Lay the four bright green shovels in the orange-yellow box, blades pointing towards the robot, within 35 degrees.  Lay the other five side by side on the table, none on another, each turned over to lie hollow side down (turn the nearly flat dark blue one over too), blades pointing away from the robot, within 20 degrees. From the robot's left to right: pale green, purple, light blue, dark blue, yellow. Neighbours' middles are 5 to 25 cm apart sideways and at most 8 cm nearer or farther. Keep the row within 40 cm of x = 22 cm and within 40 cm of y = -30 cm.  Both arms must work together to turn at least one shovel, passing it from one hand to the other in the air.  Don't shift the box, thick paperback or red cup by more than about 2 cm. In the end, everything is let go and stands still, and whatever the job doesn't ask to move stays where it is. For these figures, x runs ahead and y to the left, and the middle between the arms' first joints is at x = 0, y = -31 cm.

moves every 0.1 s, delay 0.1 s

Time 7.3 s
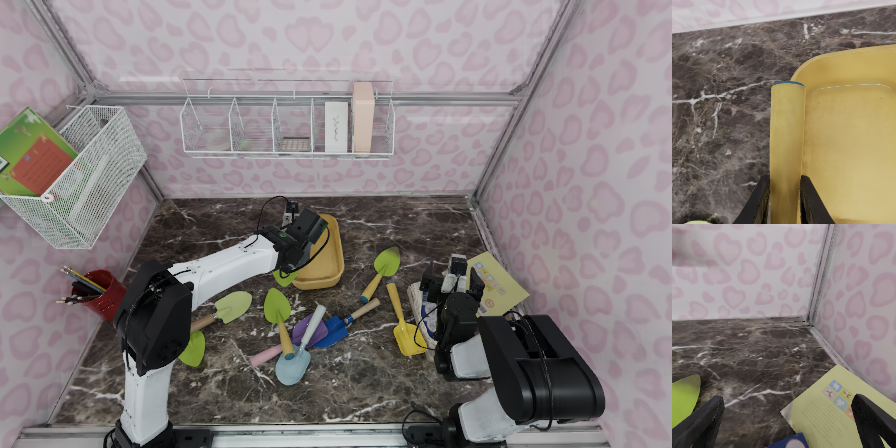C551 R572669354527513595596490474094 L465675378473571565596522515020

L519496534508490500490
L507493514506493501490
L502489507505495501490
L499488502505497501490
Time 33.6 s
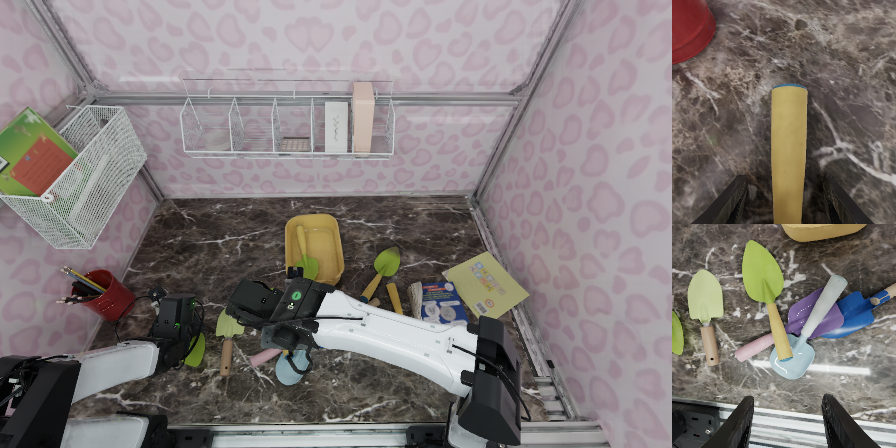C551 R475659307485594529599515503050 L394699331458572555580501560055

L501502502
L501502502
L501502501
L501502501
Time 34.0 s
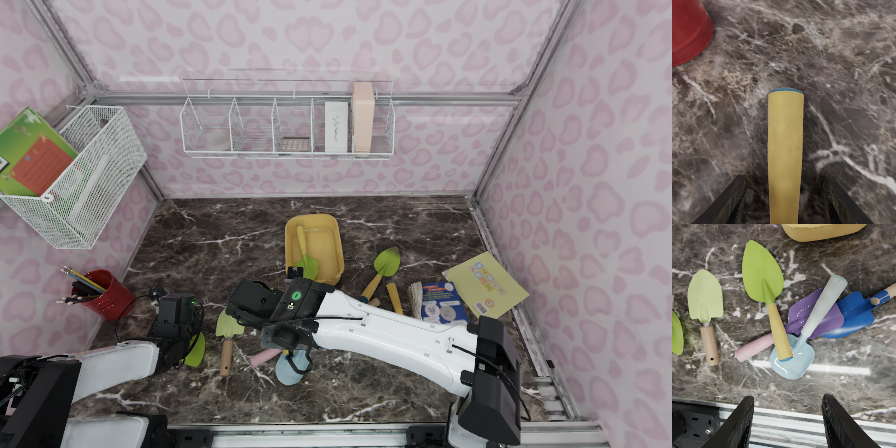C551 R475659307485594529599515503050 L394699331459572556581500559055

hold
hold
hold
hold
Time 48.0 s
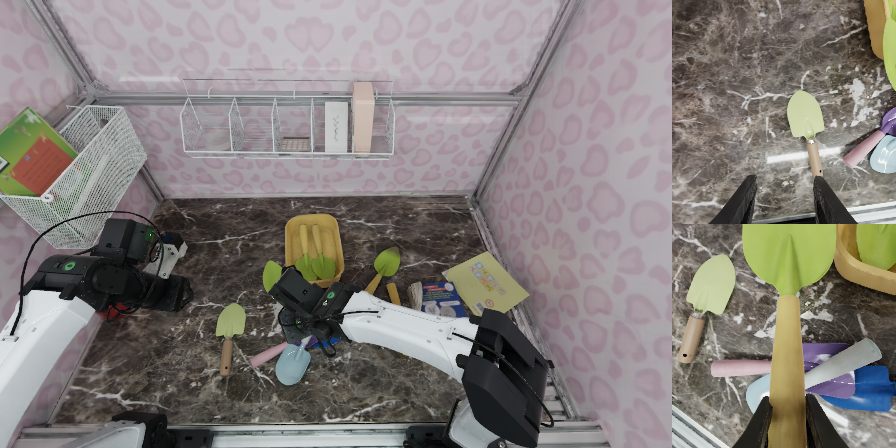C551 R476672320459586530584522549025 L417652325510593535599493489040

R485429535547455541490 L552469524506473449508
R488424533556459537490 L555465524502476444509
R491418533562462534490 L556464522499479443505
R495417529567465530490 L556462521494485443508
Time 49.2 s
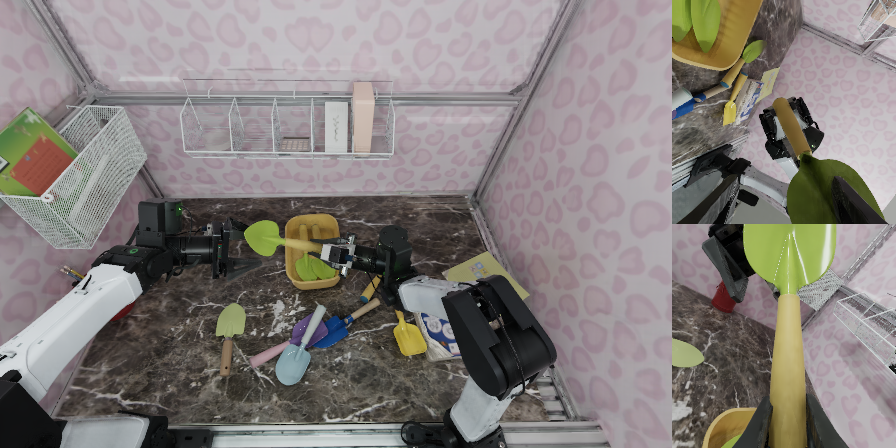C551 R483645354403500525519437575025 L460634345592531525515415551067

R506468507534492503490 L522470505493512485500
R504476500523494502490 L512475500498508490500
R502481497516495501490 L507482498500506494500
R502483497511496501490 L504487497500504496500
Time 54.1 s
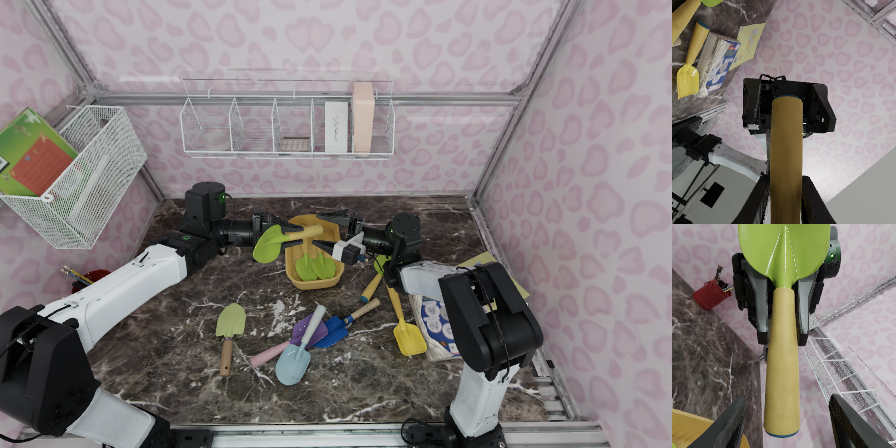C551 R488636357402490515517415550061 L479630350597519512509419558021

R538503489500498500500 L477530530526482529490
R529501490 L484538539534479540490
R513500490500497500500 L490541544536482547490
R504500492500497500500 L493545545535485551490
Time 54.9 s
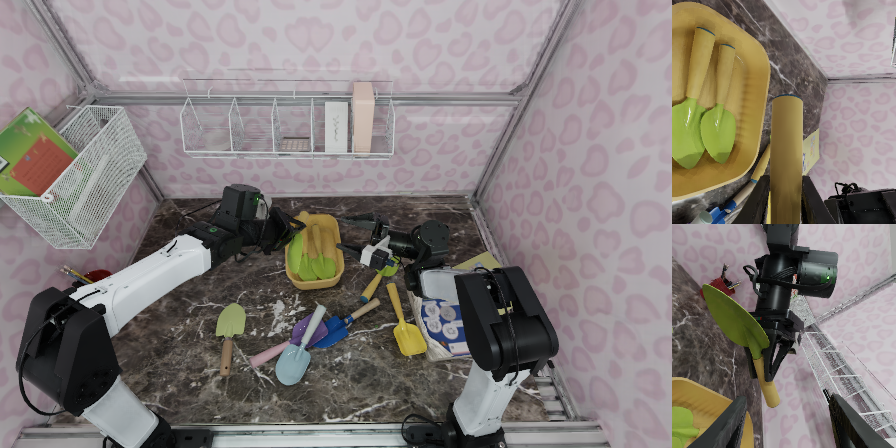C551 R500636355402490515516414549061 L477652371559560554561423518021

R499502498 L485538541522498561490
L484537539520498562490
L488534534515499555490
L492531528512499548490
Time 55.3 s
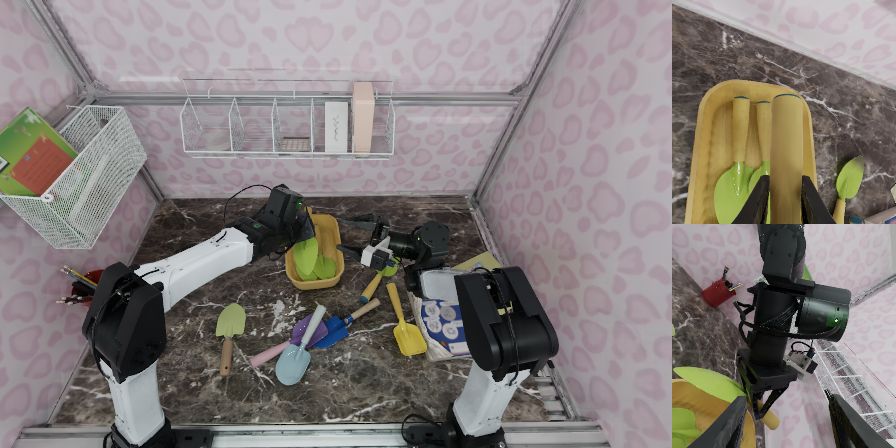C551 R500636355402490514516415550061 L479666385519569570595469504021

L493522519508499535490
L493514513505499525490
L491506507503499516490
L490500505502498510490
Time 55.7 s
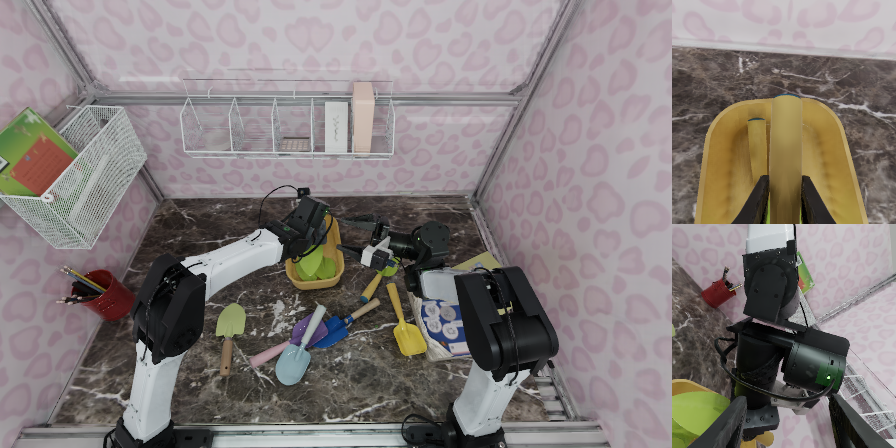C551 R500636355402490514516415550061 L480673389504568574600493502021

L491501501501498507490
L493502500500498506490
L494503500500499505490
L494503499500499505490
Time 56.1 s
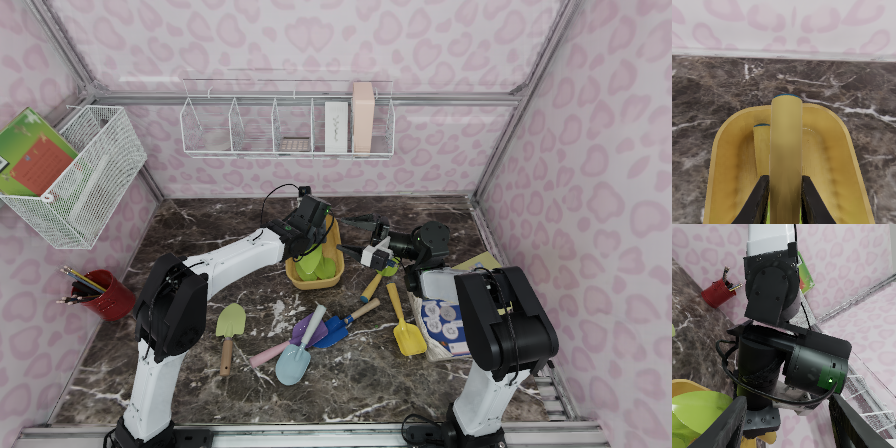C551 R500636355402490514516415550061 L479672390501566575600497502021

L496504499499499504490
L497504499499499503490
L498504499
L500502499
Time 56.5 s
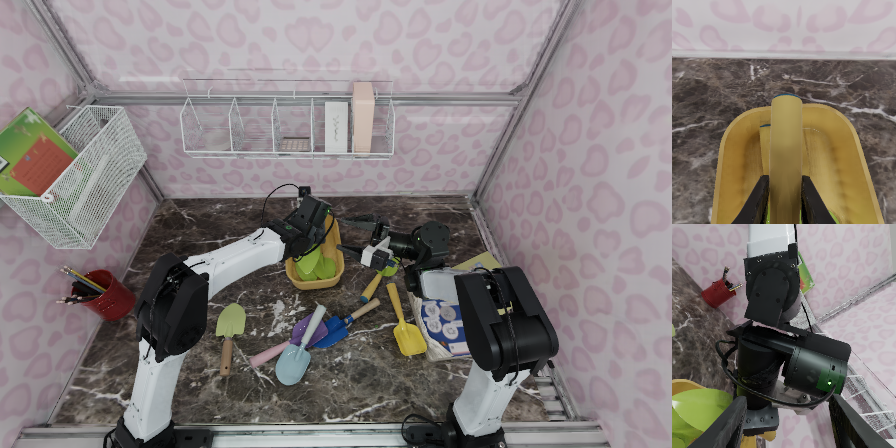C551 R500636355402490514516415550061 L478673390497567575600501503021

hold
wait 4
L500506502
L500514503
L501527505501501499490
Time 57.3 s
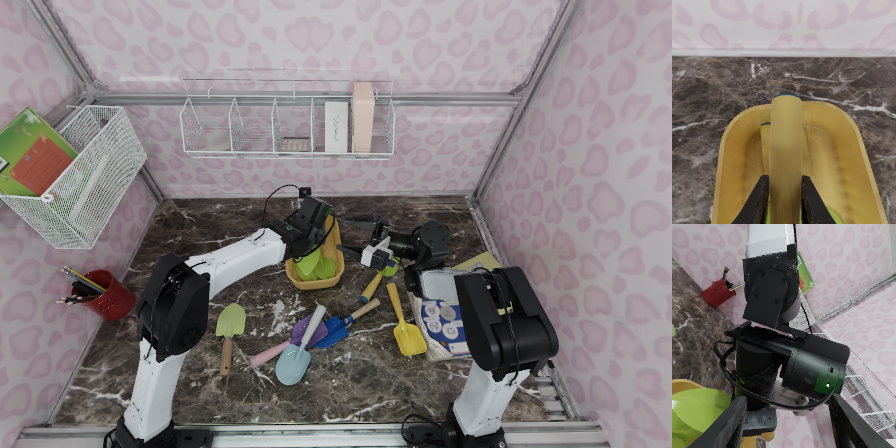C551 R500636355402490514516415550061 L478673390497567574600501503021

L501538506
L499541504
L499537502
L499525501
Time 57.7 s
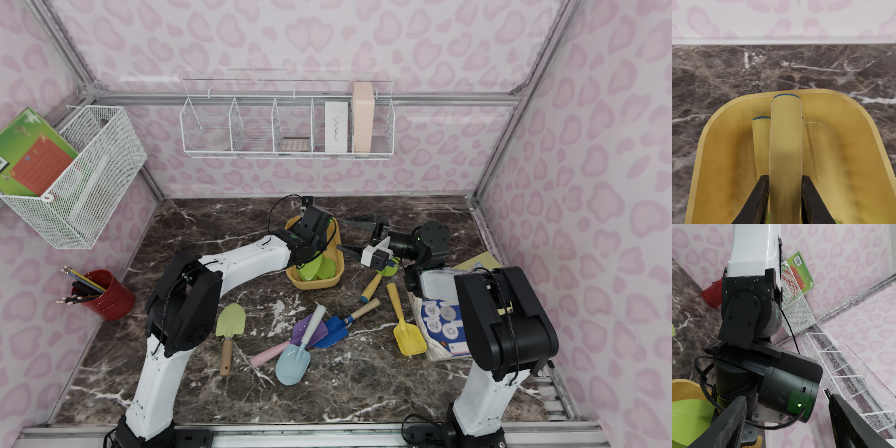C551 R500636355402490514516415550061 L479685391497567574600503502021

L499517501
L500510501
L499508501
L499508500
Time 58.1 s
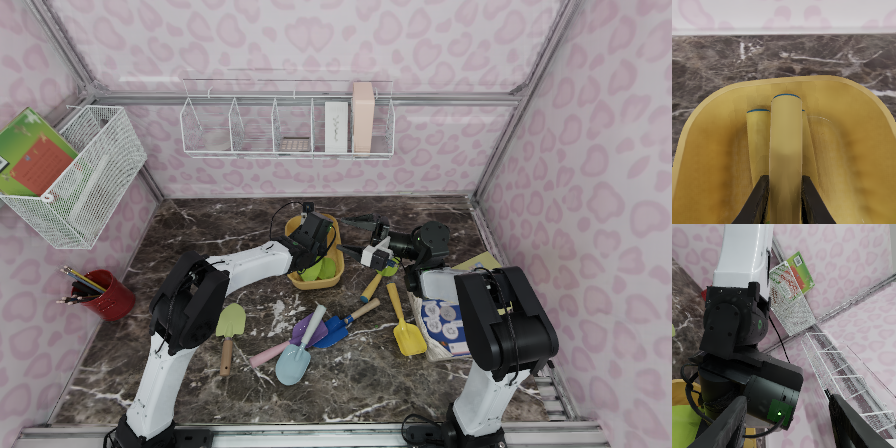C551 R500636355402490514516415550061 L479687391497566575600501502021

L498509499
L498509499
L497510498
L497509498
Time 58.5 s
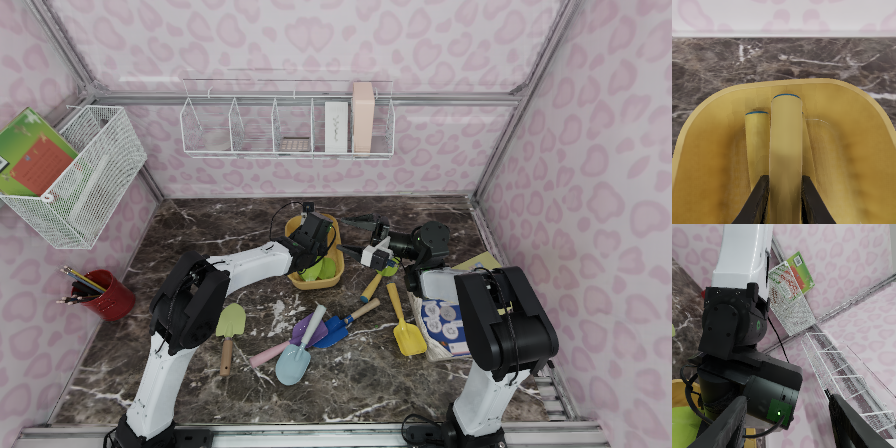C551 R500636355402490514516415550061 L479688391498565576600501502021

L498506499
L499502501499500499521
L500500502499500499521
L500500501500500500518
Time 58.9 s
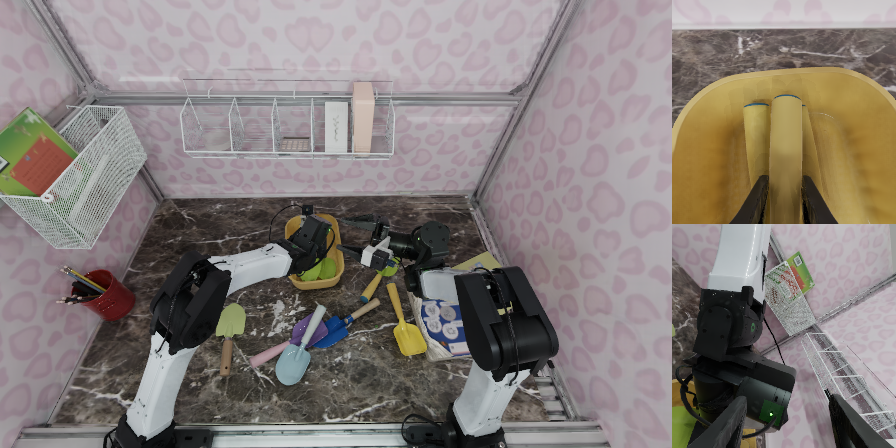C551 R500636355402490514516415550061 L478690391498566575600501502031

hold
L501492500
L501485500
R498504497497502500500 L501464499
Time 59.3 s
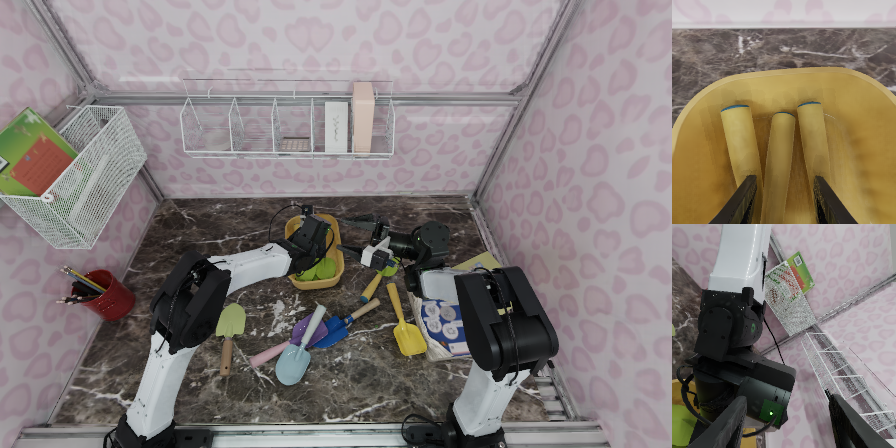C551 R500636355402490514516415550061 L478690391498567575600501502040

R496507495495505499500 L502443498
R492520489486512492500 L489434479495506502500
R488524485481518486500 L475430459490511505500
R487530478480519474500 L456440439486514507500
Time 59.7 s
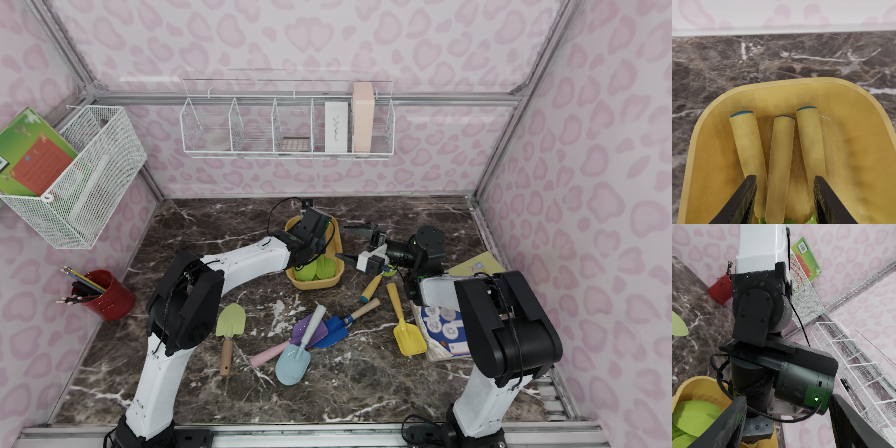C551 R498643351402498522515422560061 L477679387499570571600503498040

R489542477478519465500 L442457430483515509500
R494553475477513454500 L435477425480514509500
R497556472478507447500 L436487423478514509500
R501547471483498442500 L439487423479513507500
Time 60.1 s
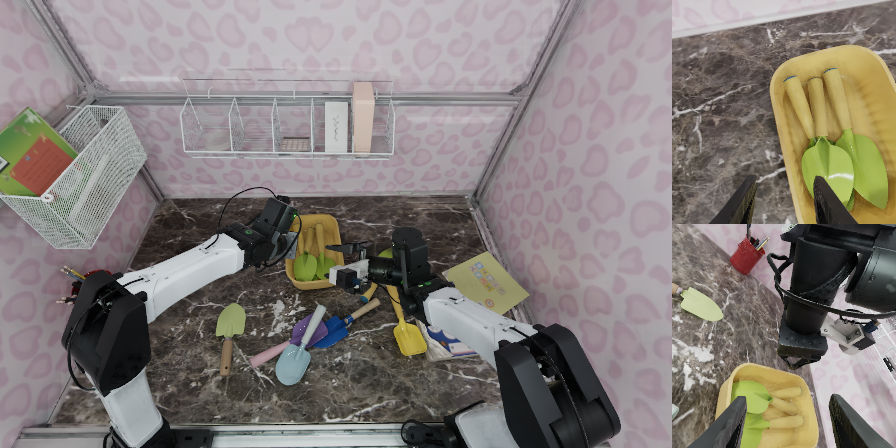C551 R492652343412535531498432573061 L457668368502580559599509486040

R504541464485490440500 L442483422480512504500
R509539462487482440500 L442480421481510502500
R514542461486478440500 L443480421481509501500
R518538462487473443500 L443482422482505499500
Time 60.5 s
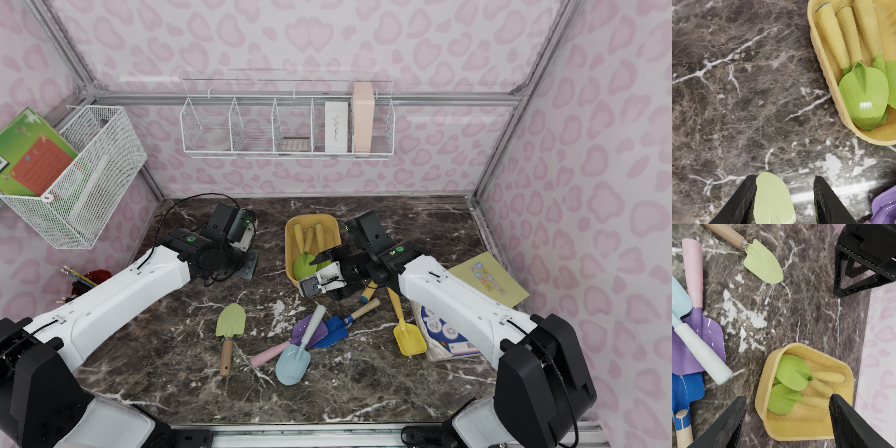C551 R486660336441579515455452575061 L438661348504589546597508477040

R518527463488469446500 L444483424483503498500
R511518470491469455496 L450485433486499497500
R504512476493471463500 L456486441489496496500
R503507482494478474500 L471491455492497497500
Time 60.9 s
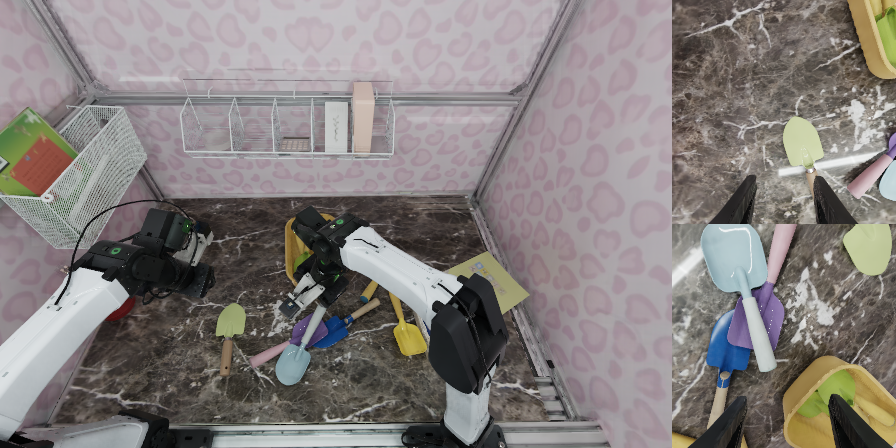C551 R484667331476597499423482561059 L421655334504592538598504481040

R502503487496484482500 L481495465494497497500
R507499490497491489500 L493499475495500498500
R508496492497495494500 L499501481496501498500
R506495493497497496500 L501501485497501499500
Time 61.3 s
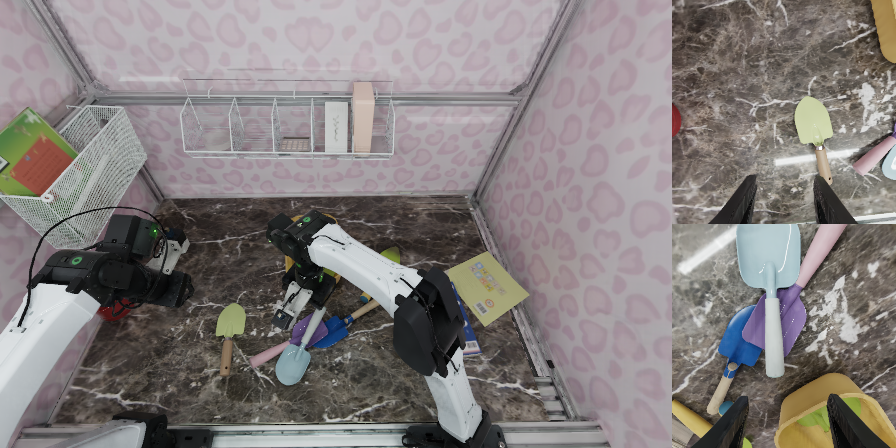C551 R482670329494600494413498548058 L414653327504593535599501485040

R503495494498498498500 L501500486
R502495495 L501499487
R502497495 L501499487
R501497496 L501499489
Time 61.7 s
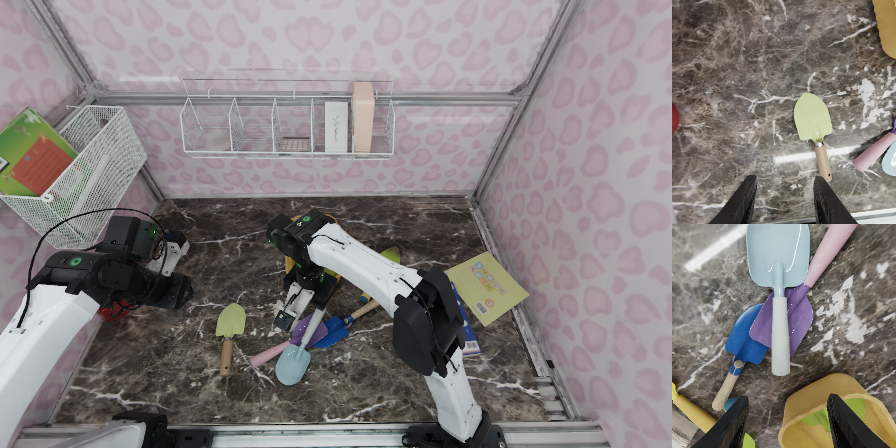C551 R483670328496600493412500547058 L414653326505594534599501485040

R500497497 L501499493
R499498498 L501500497
R499499498
hold
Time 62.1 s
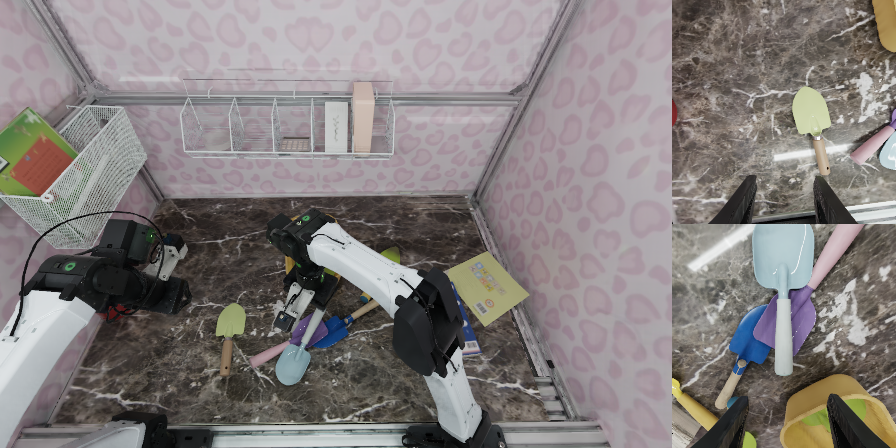C551 R484669328497600493411501547058 L414652324505594533599500485040

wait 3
R501508503
R504515506
R505533514500500502500
R506547519502500503500
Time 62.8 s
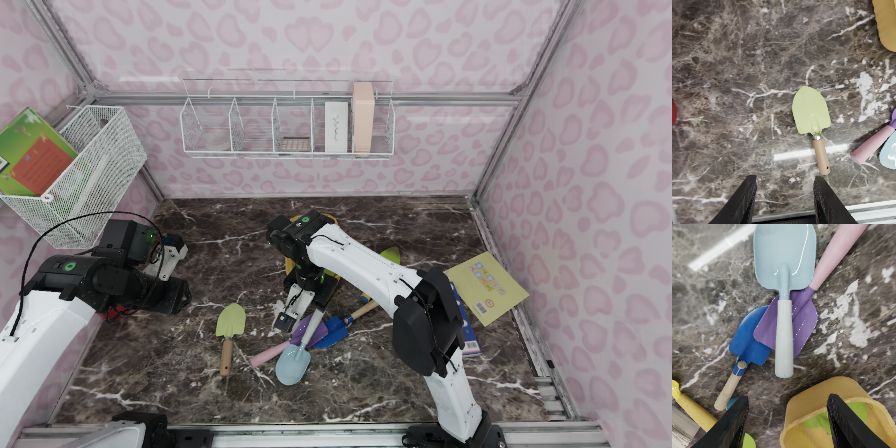C551 R484671327498600492411502546058 L414652323505594533599500485040

R503551520503501504500
R498549517504501504500
R494541513503500504500
R495535509503500503500
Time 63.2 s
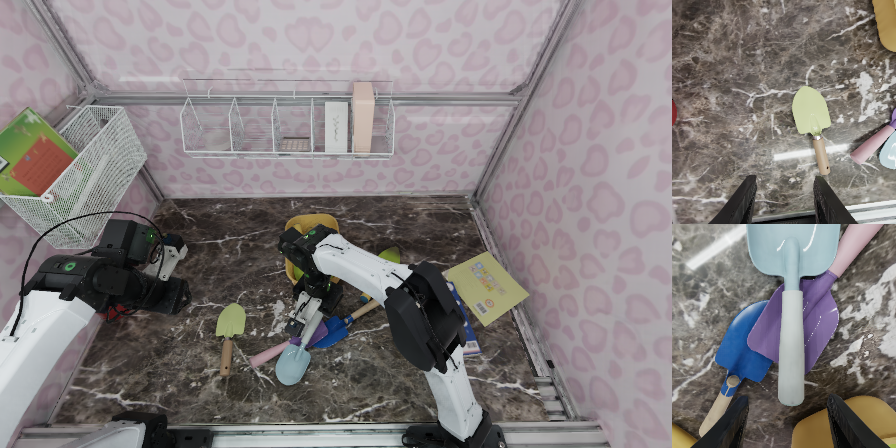C551 R487687330497600492411502546058 L414652323505594533599500485040

R499529505501500502500
R502525501500500501500
R502518502
R501513501
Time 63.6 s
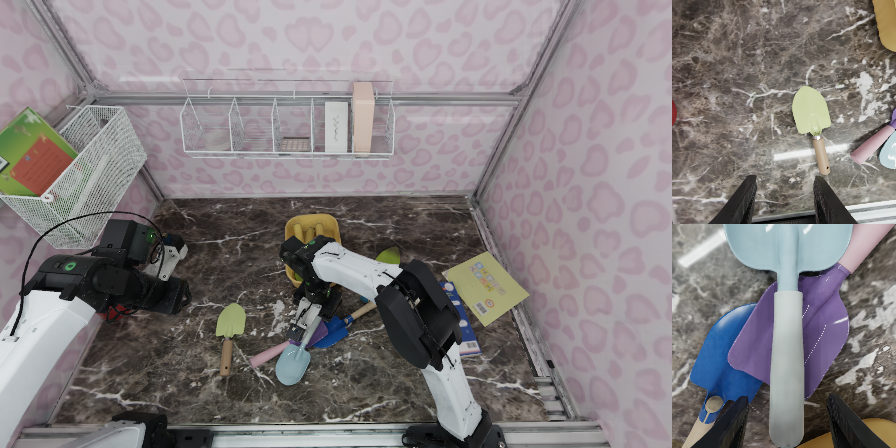C551 R486693331497600492411501545058 L414653323505594533599500485040

R501509502
R502507501
R503507500
R503507500
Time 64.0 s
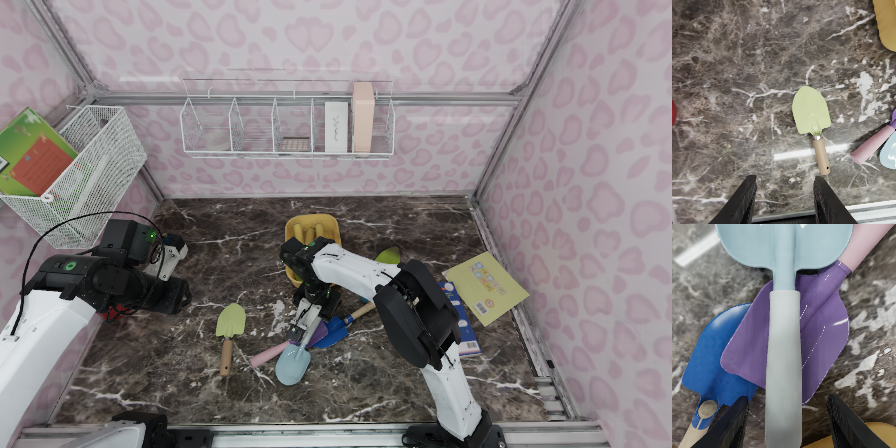C551 R486694331496600493411500545058 L414653324505594533599500485040

R503506500
R502504501
R501502501
hold
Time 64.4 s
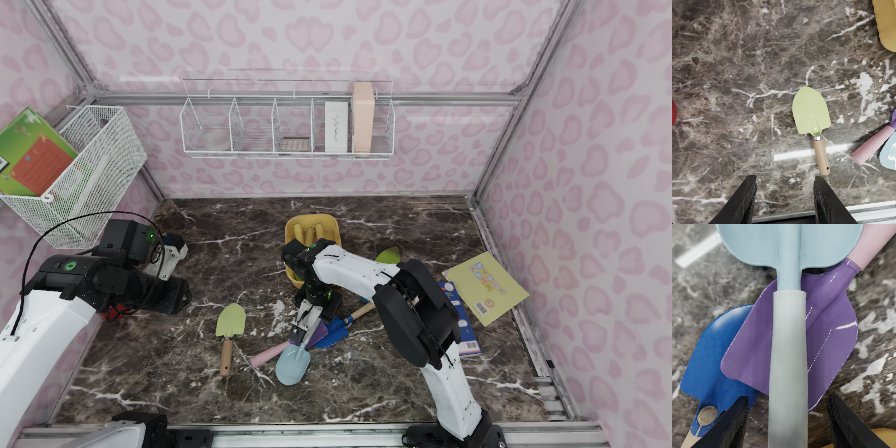C551 R487695331496600492411500546058 L414653324505594533599500485040

hold
hold
R500500499500500499460
R500500500500500499460
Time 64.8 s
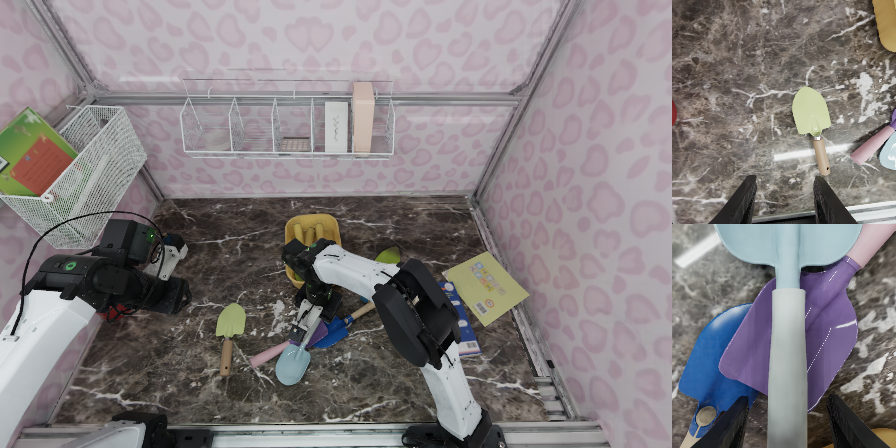C551 R486695331496600492411500546049 L414653324505594533599500485040

R500500499500500500460
R500499500500500500476
R500499500500500500476
R500499500500500500476
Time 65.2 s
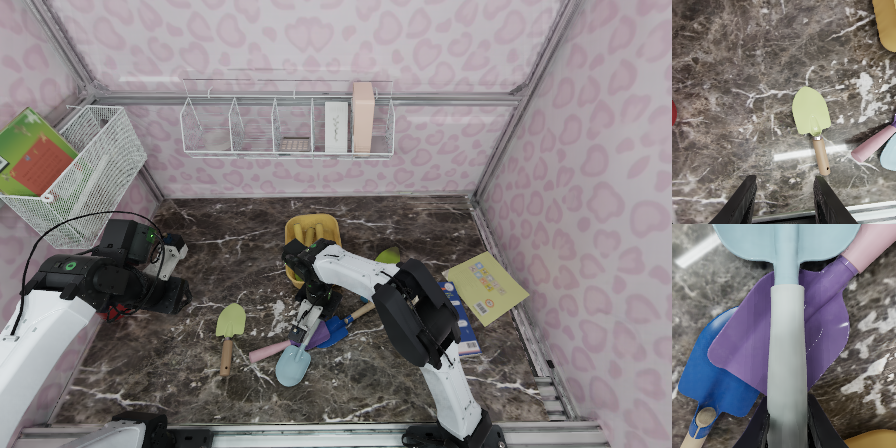C551 R486695331496600492411500546024 L414653324505594533599500485040

R500491500
R500483500
R500464500501506502490
R499445501502512505490
R494440502504530513490
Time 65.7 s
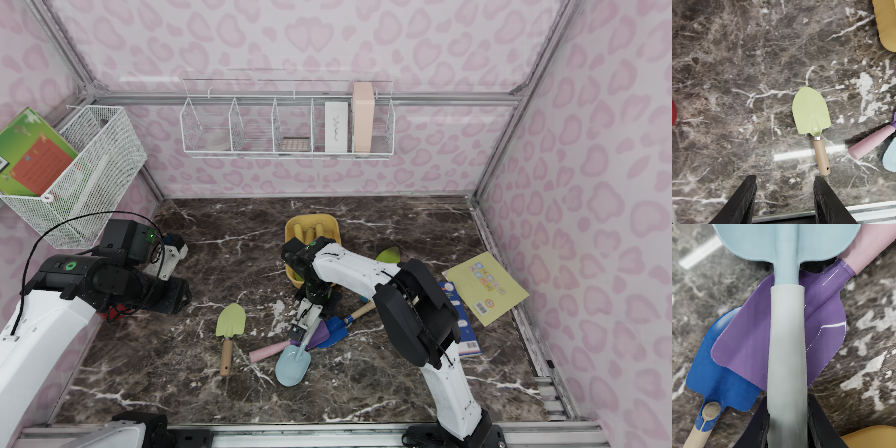C551 R487693331497600491412502547024 L414653324505594533599500485040

R490438504507546522490
R487445505505557529490
R483454508502561533490
R479462511498560536490
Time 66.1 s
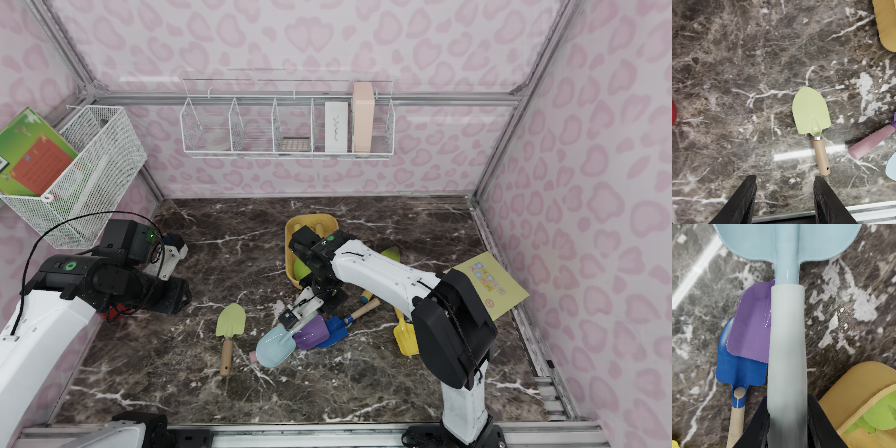C551 R487679330480598500437487577024 L414653324505594533599500485040

R478463512496557538490
R479461511493554541490 L504500501503499497500
R479456512492551544490 L509499502505497493500
R478452513490548547490 L524495509513491480505
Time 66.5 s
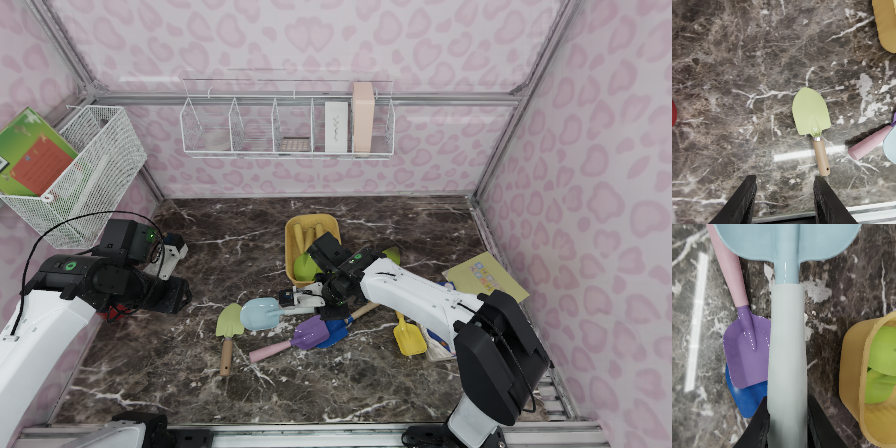C551 R487675328456589513498485599024 L415653324506594535599499485040

R478450514488546548490 L539490514520487468505
R478447514485542551490 L554482519526486455508
R479445513484539553490 L564473524529487445506
R481442512481535554490 L568470524526493440508
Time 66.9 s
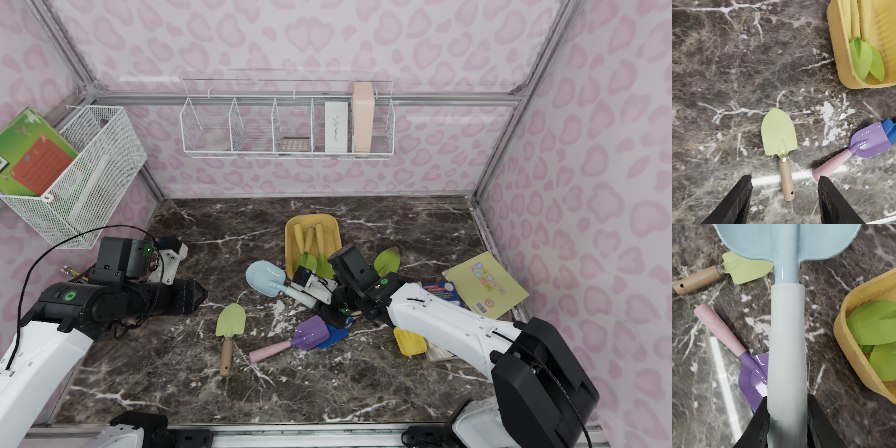C551 R485671327437575522539505592024 L424653326525582551596474494048

R481438511480531556490 L569467522523499438505
R482434511479526557490 L569464520519507438508
R484432509478522559490 L569460516517514439506
R486430507476517559490 L567457512514521443509
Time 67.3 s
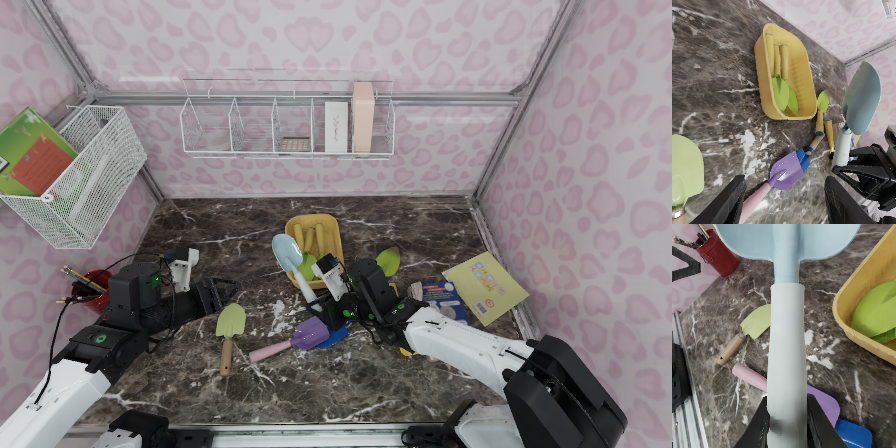C551 R483667327418549531556553564024 L446653331564544563564424490059

R488427505475513560490 L565455508513526447506
R490429505476507556490 L562458504510530453507
R492436503477503552490 L560463500508533457505
R495449502484500540490 L549471498507529467500
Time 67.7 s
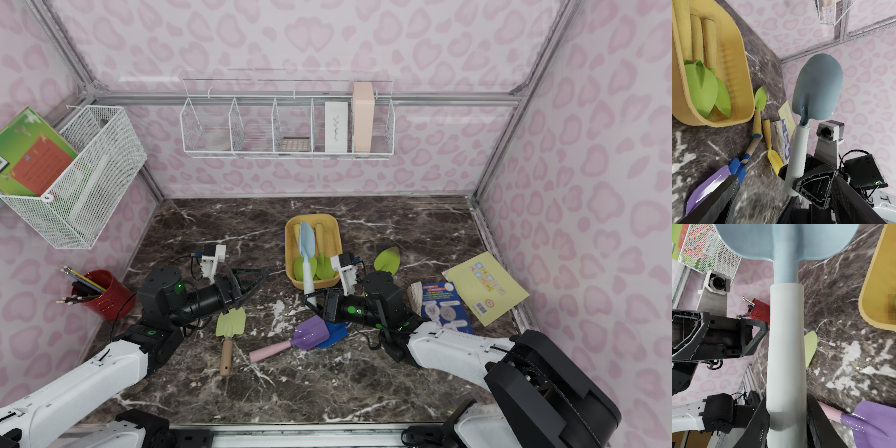C551 R480660327408524533535587536024 L460651336584518552530406483067

R497457501491499530490 L537478496506524475500
R499459501500499522490 L522473494508516483500
R501462501505500516490 L509463493512509489500
R502467501507501512490 L504464494513505492500
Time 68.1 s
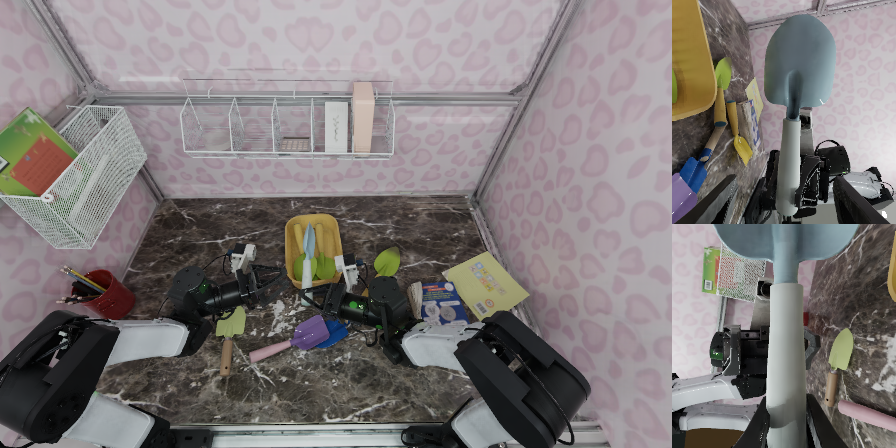C551 R479656327405508530514597518024 L471651337594499534505402483069

R502471501508501509490 L502476494509503495500
R502473501508501508490 L502483495507502497500
R502475501508501507490 L502486496506502498500
R502476501508501507490 L501488497505501498500
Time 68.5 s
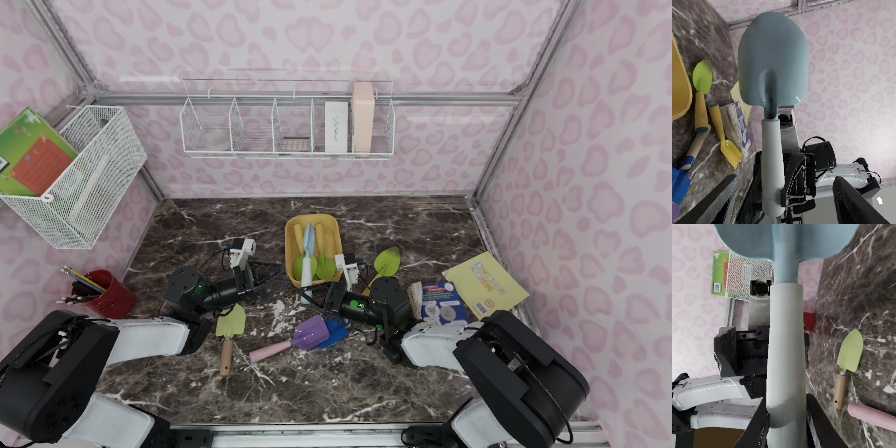C551 R479654327405505531511598518024 L471648336595495532502402478069

R502479501507501506490 L500491498504501499500
R502483500506501505490 L500494499
R501488500504501503490 L500497500
R501493500
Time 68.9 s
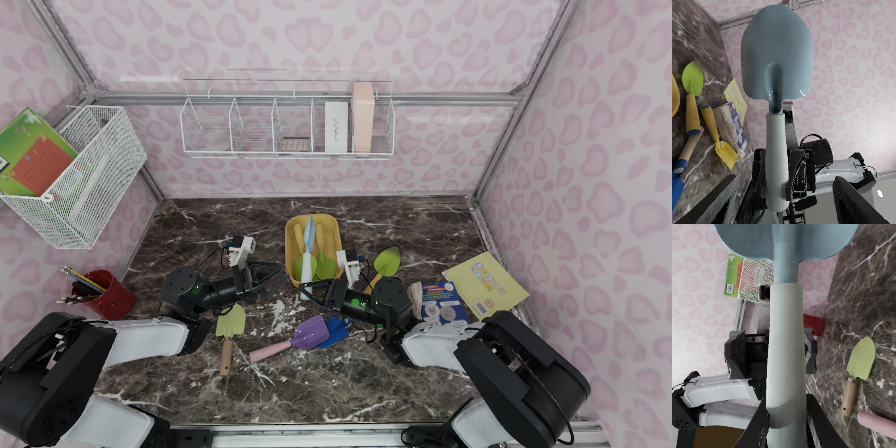C551 R479650328405499531507597523024 L471645336595492531500403475069

R500498500
L500502501
R500503501 L500502501
R500503501 L500503501
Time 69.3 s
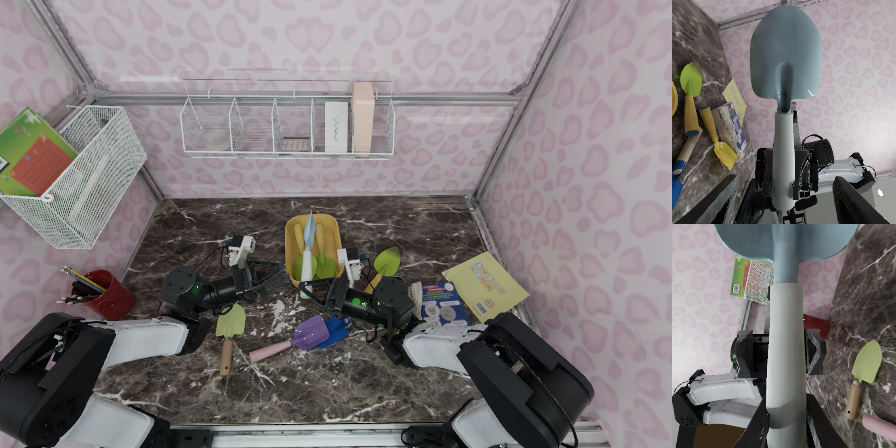C551 R479648327405497531505597525024 L471645336595492531500403474069

R500503500 L500502501
R500503501 L500503501
R500503500 L500502501
R500502500 L500502500
R499502500
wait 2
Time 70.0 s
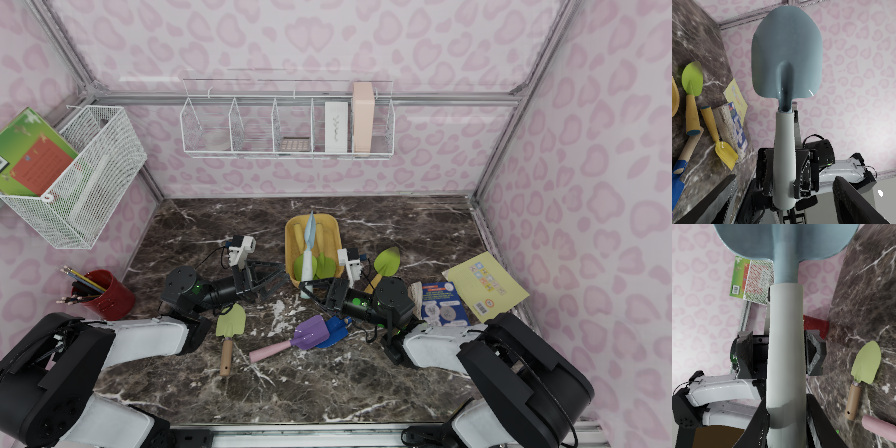C551 R479648328405498532506597524024 L471645336595493531501403475069

hold
hold
hold
hold
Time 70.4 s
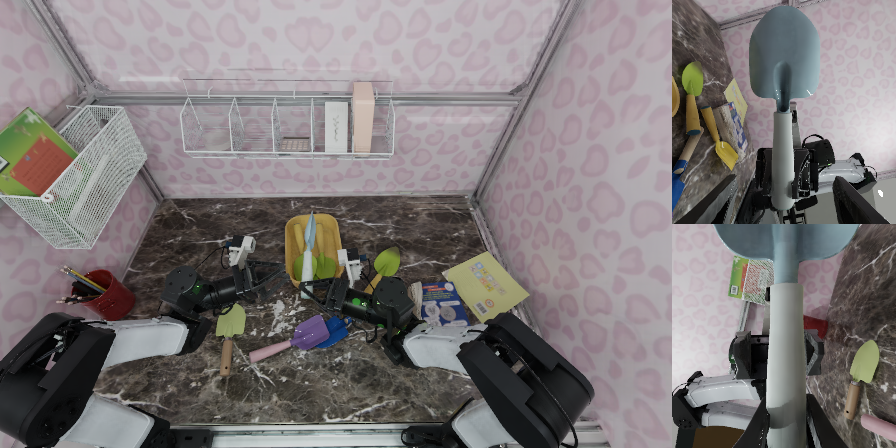C551 R479649328405498532506597524024 L471645336595493531501403475069

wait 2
L506500503
L513500506
L524499511499499500500
L531502518498498501500
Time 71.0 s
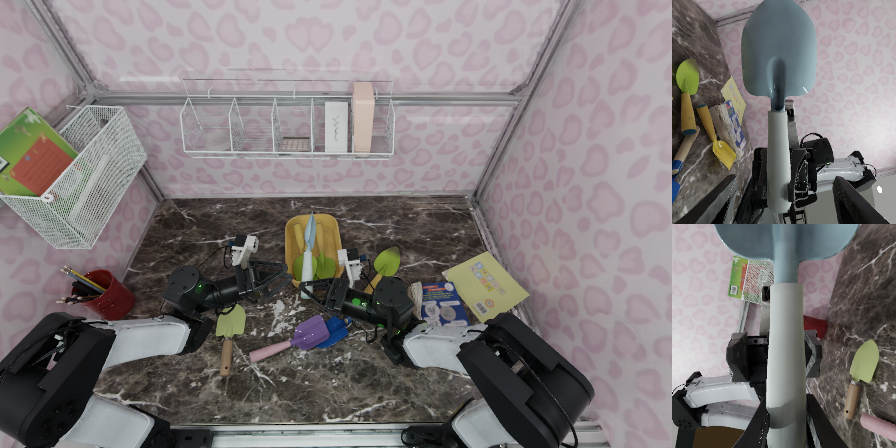C551 R479649328405498532506597524024 L474644335595492529500404474069

L529505519497497501500
L523507518497496502500
L512509514497496502500
L505509511497496501500
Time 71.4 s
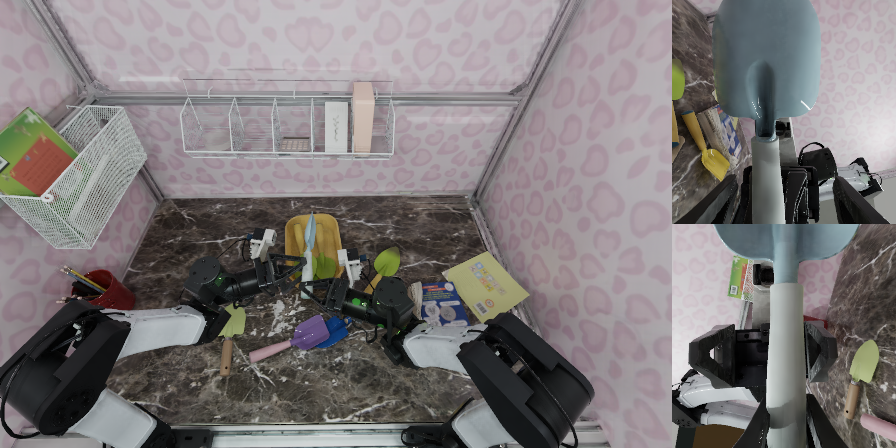C551 R479649328405498532506597524024 L483642338596492527500404473069

L501509509497497501500
L501509508497497501500
L501507507498498501460
L501507506498498501460
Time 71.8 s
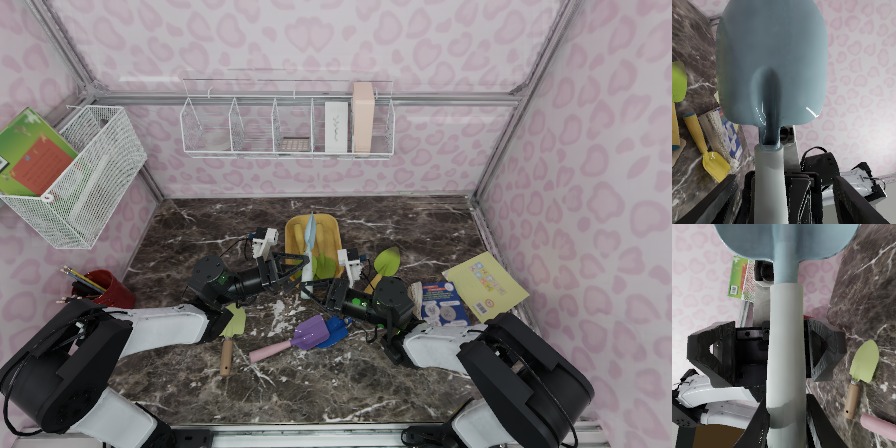C551 R479649328405498532506597524024 L484643339595493529500403474060

L501506505498499501460
L500501503500499500471
L500499501501500499479
L500499501501500499480
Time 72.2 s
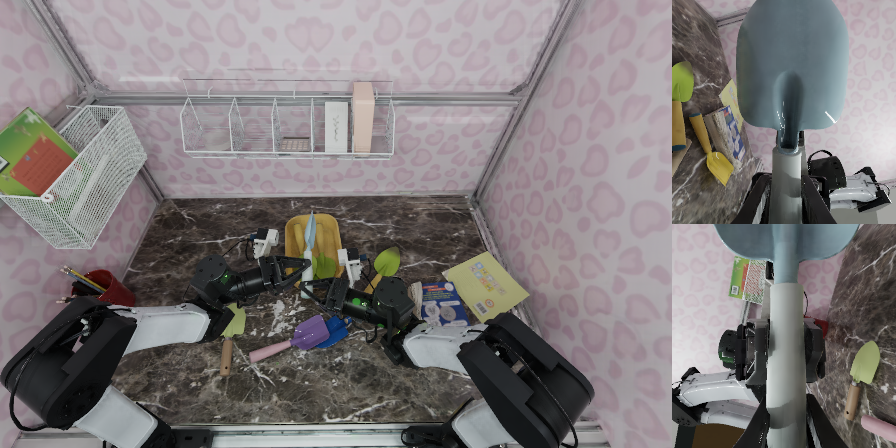C551 R479649328405498532506597524024 L484645340595494530502403476021

L500499501501500499480
hold
hold
hold
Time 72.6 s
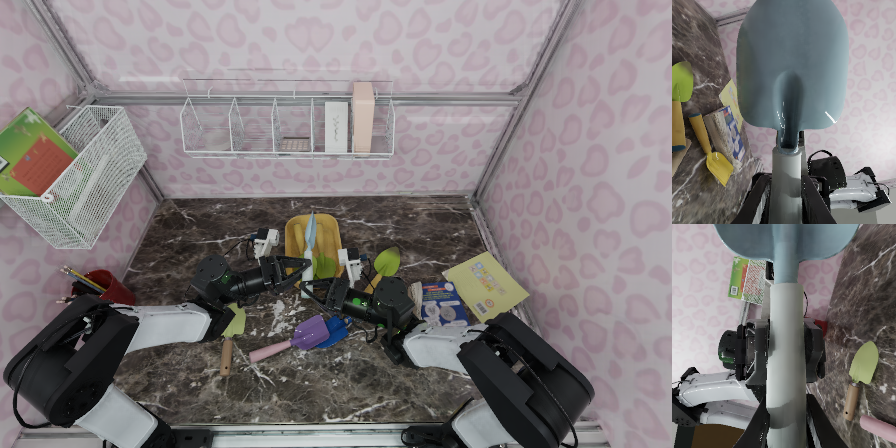C551 R480649328405498532506597524024 L484645340595494530501403476021

hold
hold
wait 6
R500500500500500500538
R500500500500500500538
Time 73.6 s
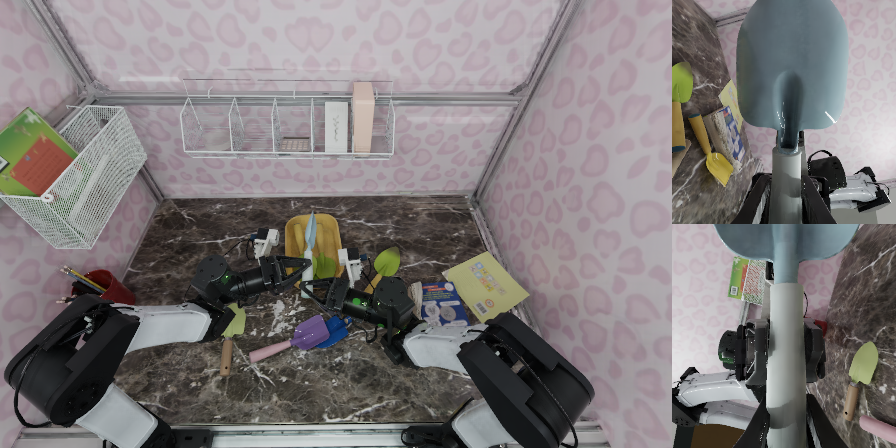C551 R480649328405498532506597524029 L484645341595493530501403476021

R500500500500500500532
hold
L500502499
L500502499
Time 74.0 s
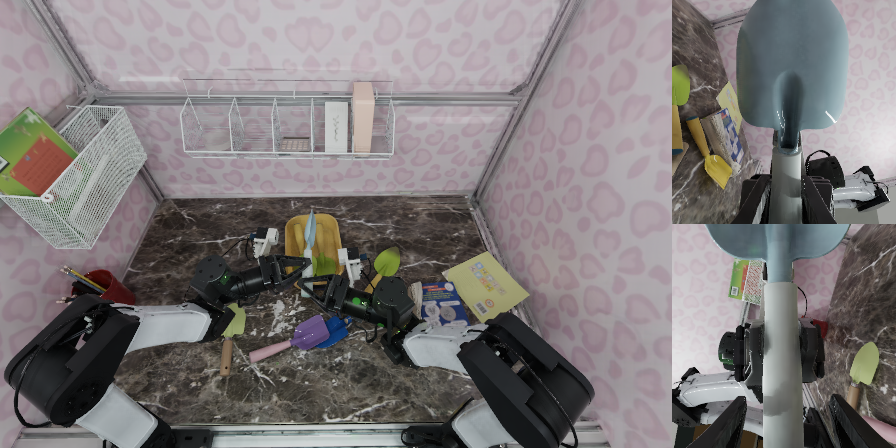C551 R479649328405498532506597524061 L484644341595492530500403474021

L500502500
R507501498 L493503497
R514501495 L486504495
R529509487502499494500 L472515500496494507490
R543517480504499489500 L459526505493487512490
R527528476514495475500 L453539517491479525490
R503538474522490462500 L453553528489473535490
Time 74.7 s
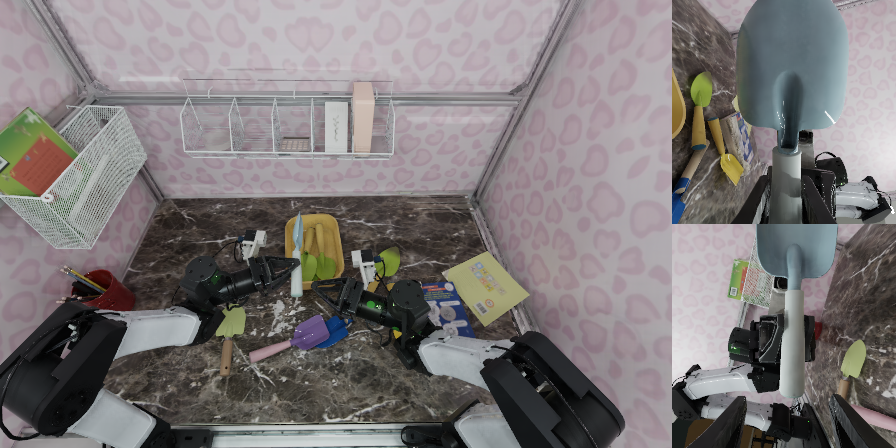C551 R490649326406502535513595530061 L474648344591501541511403479021

R483544475527483454500 L453563534486474546490
R478545478529479451500 L452566537484476552490
R482545482530476452500 L450562535483483557490
R486546482529473453500 L448561528482489559490
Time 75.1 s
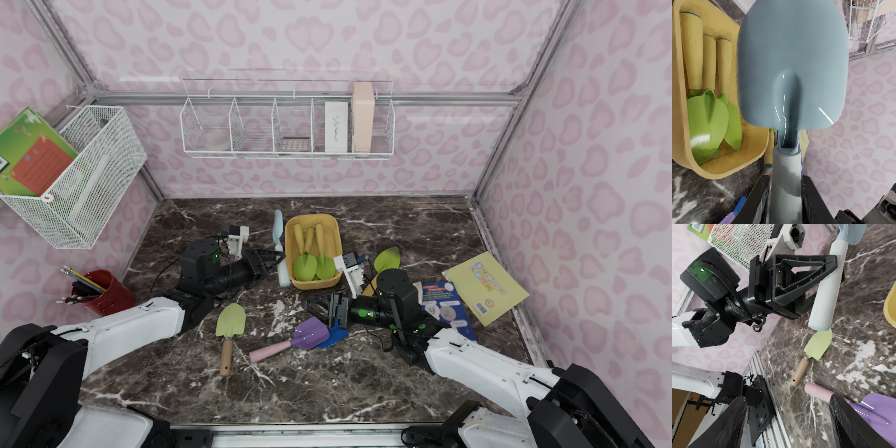C551 R483653320407527524536575556061 L464658356573535559548412493021

R489548482528469454496 L447565522477497561490
R491547481527466456500 L445568515473501561490
R493542480525462459500 L445563512471507560490
R494538480524459461500 L446555509470512558490
